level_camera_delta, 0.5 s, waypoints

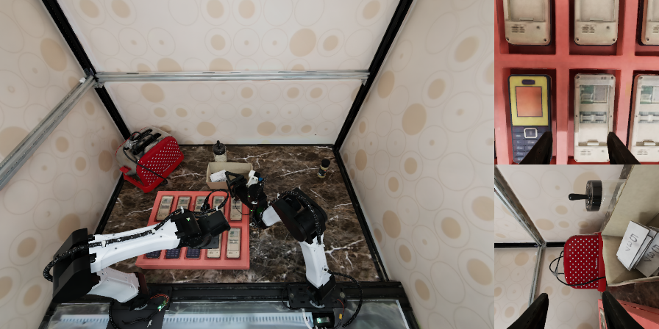R -76 748 551, -65 1 76, 0 100 -1, 55. L -140 787 300, 3 95 32, 100 -3 1, 52. Camera 885, 0 77 64, 100 0 0

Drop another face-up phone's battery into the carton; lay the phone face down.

R500500500500500500501 L453509499498502503509
